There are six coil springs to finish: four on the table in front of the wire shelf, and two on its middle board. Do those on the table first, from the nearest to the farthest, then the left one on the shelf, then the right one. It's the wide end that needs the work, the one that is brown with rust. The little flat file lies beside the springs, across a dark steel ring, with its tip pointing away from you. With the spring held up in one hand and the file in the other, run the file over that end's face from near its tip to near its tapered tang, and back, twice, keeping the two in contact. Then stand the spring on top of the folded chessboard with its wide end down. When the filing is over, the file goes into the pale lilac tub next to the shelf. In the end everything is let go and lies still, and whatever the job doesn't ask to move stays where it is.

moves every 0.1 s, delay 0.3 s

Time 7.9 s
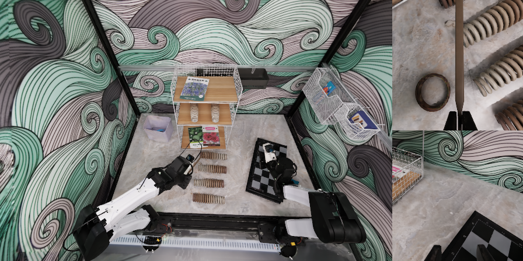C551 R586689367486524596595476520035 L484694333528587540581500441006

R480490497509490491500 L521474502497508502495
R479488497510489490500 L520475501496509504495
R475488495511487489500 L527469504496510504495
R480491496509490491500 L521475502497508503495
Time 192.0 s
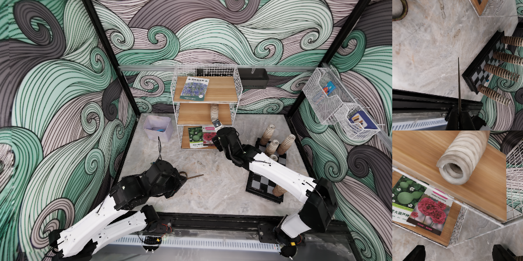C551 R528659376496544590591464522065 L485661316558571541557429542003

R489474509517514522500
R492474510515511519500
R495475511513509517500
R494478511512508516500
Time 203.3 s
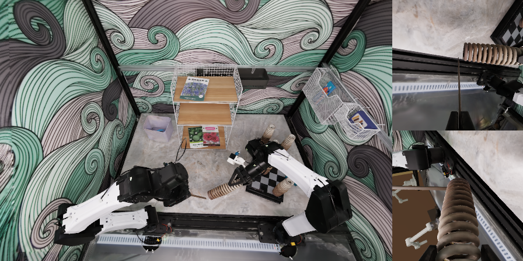C551 R534676313423551462549585516043 L490657299550586511582449526003

R496490499498501506490 L496502496499502502498
R497495500498501503490 L496502496499502502498
R498498501 L496502497
L497501498
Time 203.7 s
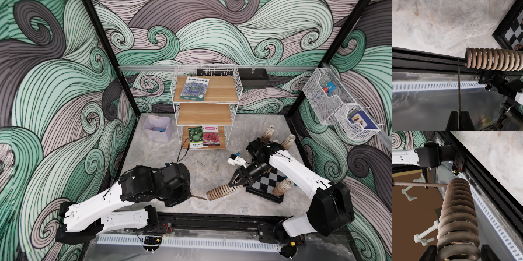C551 R533672311420545461544589513043 L490657298549587509583451526003

hold
hold
hold
hold
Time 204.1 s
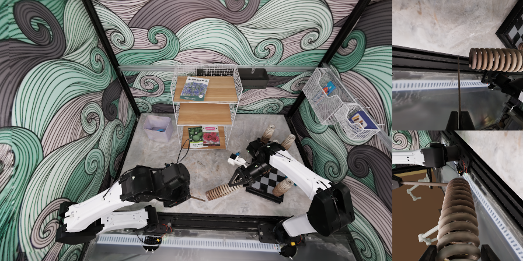C551 R532670311418543461542590511043 L490658298547588508584452525003

R500501502
R500501502
hold
hold
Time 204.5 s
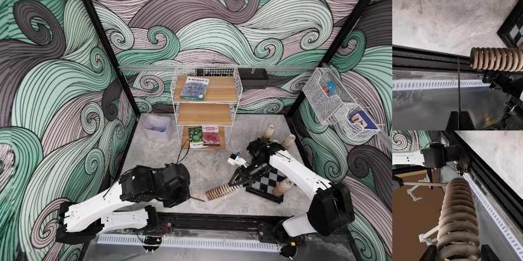C551 R532670311418543461542590511043 L489658297547588508585453525003

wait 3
L504497505502502500498
L507495508503505500498
L509494510504506500498
L508496510504506501498
L509499508502504502498
L510499506501503501498
L510497504
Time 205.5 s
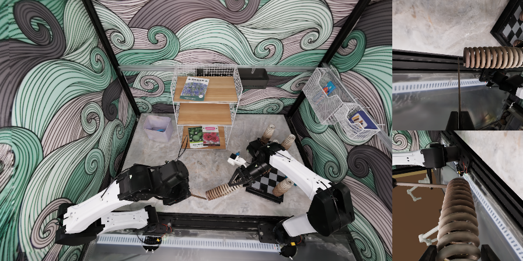C551 R532671311418543462542590511043 L490655299549587509584450520003

L510498504
L509496503
L507498503
L506499503
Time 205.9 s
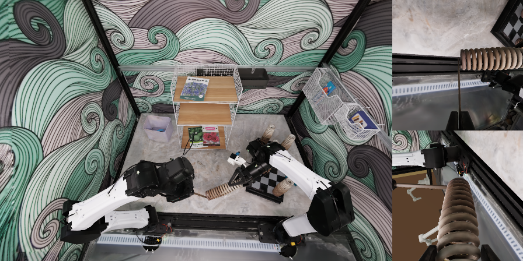C551 R532670311418543462542590511043 L493655300547588508586452517003

L505499503
L506499502
L506499502
L505499503
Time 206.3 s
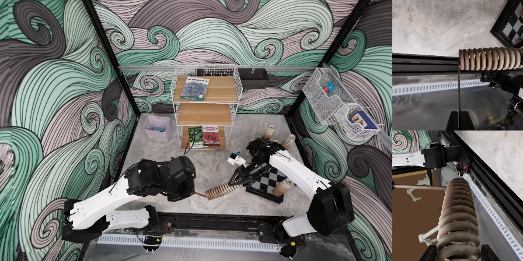C551 R532670311418543462542590511043 L494655301547588508587453517003

L505498503
L504498502
L504498501
L503498502
L503498502
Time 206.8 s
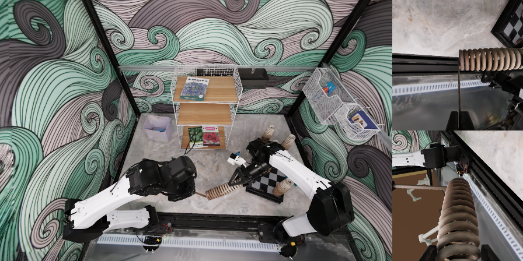C551 R532671311418543462542590511043 L494655301546588507587453517003

L503498502
L503498501
L503498501
L503498501
L503498501
L503498501
L503498501
L502498501
L502498500
L503498500
L502498500
L502498501
L502498501
L502498500
L509509502
L516519504500500500498
L522532506
R499498499 L525538507500499502498
R499498499 L522534507
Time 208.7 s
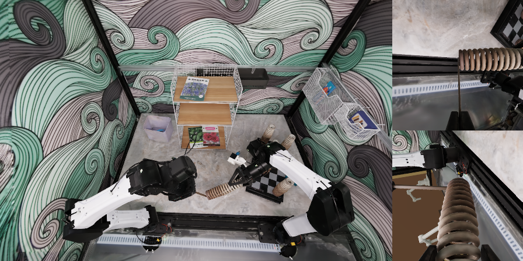C551 R532671311418544462543590511043 L495656301546588508587453517003

R498498499 L520534508500499502498
R498497499 L520536508
R498497499 L516531506500499501498
R498497499 L514527505
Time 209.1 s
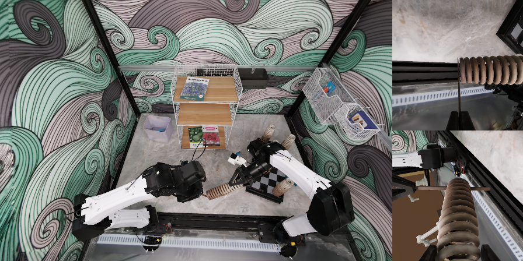C551 R533671311419545462544589512043 L501667303544590507588456516003

R498497499 L511522504
R498498499 L507514503
R498498499 L504507501
R498497499 L495489499
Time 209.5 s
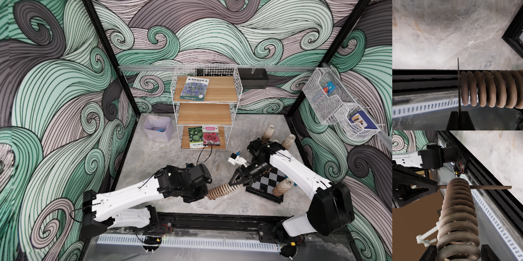C551 R533671312419545462544589512043 L505676304543590507589457517003

R498497499 L488476497501499499498
R498497499 L481461495501499498498
L475451493501499497498
R501503499 L471446491501500496498
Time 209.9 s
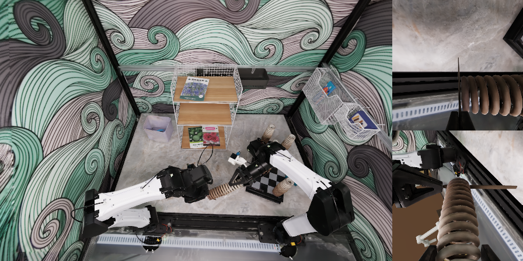C551 R533671312418544462543590511043 L505676304542590507589457517003

R502504500 L471447490501500495498
R502505500 L477459493500500496498
R502505500 L483470494
R502505500 L499495498
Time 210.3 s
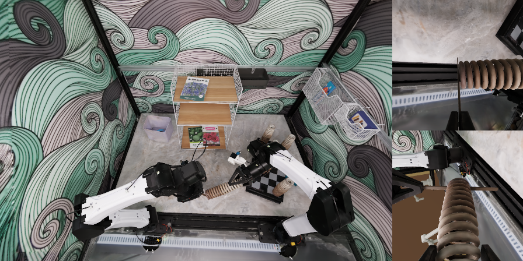C551 R532669311417541462540591510043 L499663302545589508588455517003

R502505500 L511515501499501500498
R502505500 L519531504499501501498
R501503500 L524540506499501502498
L522535506
